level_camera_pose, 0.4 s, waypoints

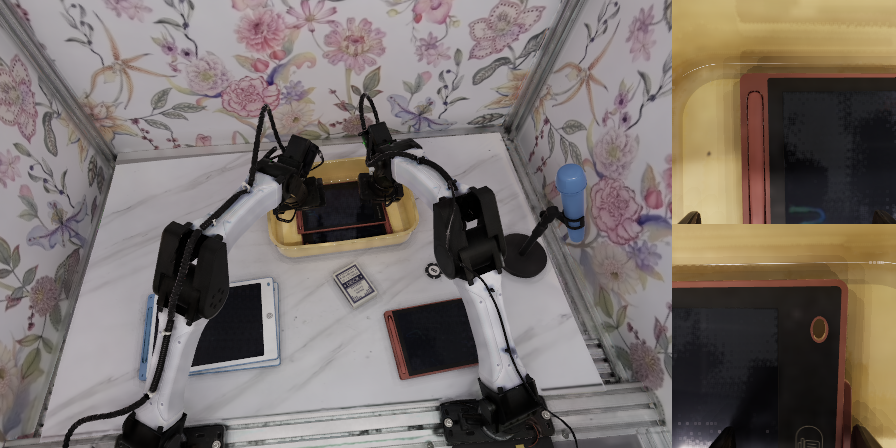R 79 821 618, -12 95 29, 99 9 12, 50. L -101 788 588, 6 89 46, 98 -13 12, 77. Camera 847, -2 84 55, 100 2 0
R520705404488595529599509512050 L475697397506589546598487512077

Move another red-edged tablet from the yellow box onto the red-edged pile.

R517705404488595529599509512050 L475700397505588547599488512077
